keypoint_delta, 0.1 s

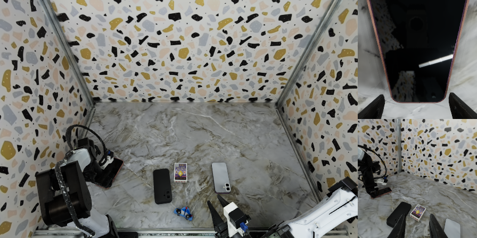R 116 602 196, -48 1 88, 87 -8 48, 31. L -335 862 369, 0 100 2, 94 1 -33, 82. Camera 889, 1 76 65, 100 -1 0

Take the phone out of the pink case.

R500499500507499505500499499 L502507500504500500495500503
